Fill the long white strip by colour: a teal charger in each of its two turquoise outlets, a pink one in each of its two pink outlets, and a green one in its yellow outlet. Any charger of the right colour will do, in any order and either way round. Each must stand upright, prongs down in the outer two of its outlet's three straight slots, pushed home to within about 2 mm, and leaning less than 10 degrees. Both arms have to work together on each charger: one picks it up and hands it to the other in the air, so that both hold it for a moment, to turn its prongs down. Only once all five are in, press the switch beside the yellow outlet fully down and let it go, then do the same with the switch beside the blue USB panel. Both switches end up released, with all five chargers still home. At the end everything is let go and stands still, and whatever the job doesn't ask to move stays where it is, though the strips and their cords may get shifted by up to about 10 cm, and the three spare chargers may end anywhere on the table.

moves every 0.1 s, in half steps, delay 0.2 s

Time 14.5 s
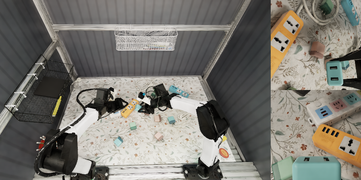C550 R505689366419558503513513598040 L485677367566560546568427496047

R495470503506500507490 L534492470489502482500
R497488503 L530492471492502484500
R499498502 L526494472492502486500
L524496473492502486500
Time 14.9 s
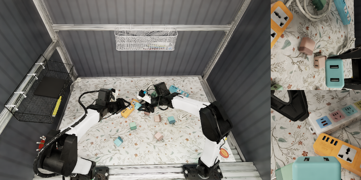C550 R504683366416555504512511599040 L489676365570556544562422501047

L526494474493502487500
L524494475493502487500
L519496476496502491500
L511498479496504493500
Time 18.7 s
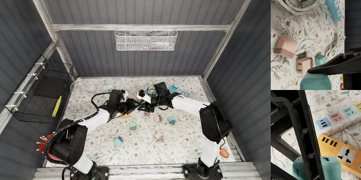C550 R504683367416554505512511599040 L505680367576551541555416502047

hold
L500500500500500500460
L500500500500500500460
L500498500500502500474
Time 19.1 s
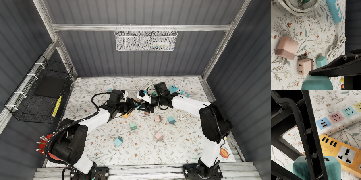C550 R504683367416554505512510599040 L505680367575551541555417503037

L502496499501502498475
L502496499499502498475
L502496499499502498475
hold
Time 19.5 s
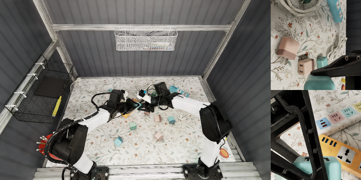C550 R504683367416554505512510599040 L504680368575552541555417503025

hold
hold
L502496499
hold
hold
hold
hold
L501496498
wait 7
R500500500500498500527
R500500500500498500527
R500500500500500500525
L495504503
L493506504503496505490
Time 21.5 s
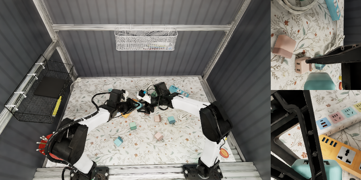C550 R504683367416554505512510599065 L505679367577550539554416503025

L493506504503496505490
L493506504503496503490
R509496502 L495506503503496503490
R515492502 L494506502
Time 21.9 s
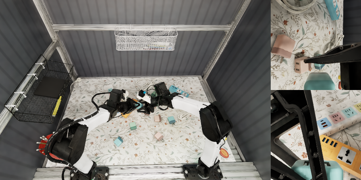C550 R504683366416554505512510599066 L505679367577550539554416503026

R530484496 L496506499
R543476491498502499500 L497506497
R553474480498506494500 L485496490
R553476465498510492500 L473486482
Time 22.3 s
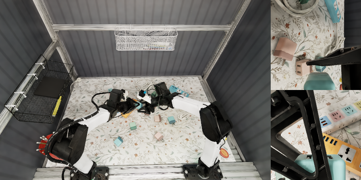C550 R505683367417555505513511599066 L505679368576550541554416503026

R547492450494514487500 L453484496499498511490
R546510448493522481500 L438492508495494520490
R544524449492526477500 L433512534492490533490
R542528448492530477500 L433520553492488541490
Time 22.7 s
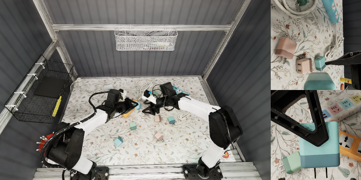C550 R513680362419558508518511598066 L501677367575551543556417501026

R532520465493524483500 L450524544493490535490
R534518470495526483500 L446544545487488538490
R534518470495528481500 L440558545485486543490
R530518471495524483500 L447548541485488537490
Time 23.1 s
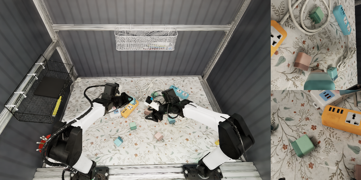C550 R517683354426565513528513595066 L493674375564560549567426502026

R533516467495526483500 L442542548488486540490
R537520467495528481500 L437542552488484542490
R535520470495524483500 L446538545489486536490
R535520468495526483500 L438542547487484538490
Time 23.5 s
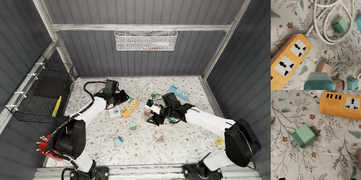C550 R521686349432571519538512592066 L487678382550571551579439507026

R538522465495528481500 L432546549487482543490
R535522468495524483500 L441540543487486537490
R539522467495526481500 L436544546488484540490
R543524466495530481500 L429546546487482545490
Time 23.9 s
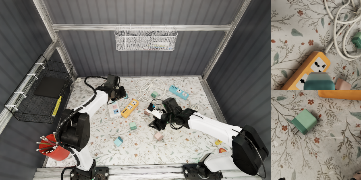C550 R524688343440577523547511588066 L481680391534578553588453513026

R537522469495526483500 L438540541487484538490
R541522466495528481500 L433542545488484540490
R543524466494530479500 L425544547487482545490
R540522471495526483500 L436540538487484538490
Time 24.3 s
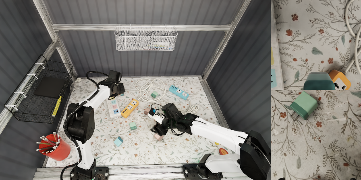C550 R528691337448582526556509583066 L474683400516582555593469518026

R543524468497528480500 L429546537487484537490
R544522470497528480500 L424548533486484535490
R541522468497526482500 L427544536488484532490
R539518477498524484500 L429546529488488526490
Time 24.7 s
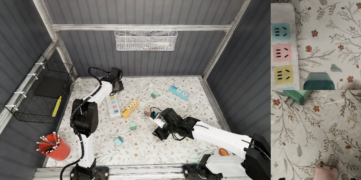C550 R531693332457586528564507577066 L467685408500583555596484524026

R537516484498524486500 L437544519487490520490
R534514487501520487500 L443542513487494514490
R530512488501518489500 L451538511489494511490
R528510490501514489500 L458538507490494509490
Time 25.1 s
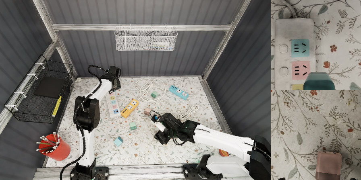C550 R534695327465589529570505572066 L460688414489583555596494528026

R525508493502512491500 L467536507489496507490
R523508494502512491500 L469534508489496507490
R523508492502510493500 L470532510491496506490
R523508492502510493500 L469534508491496504490
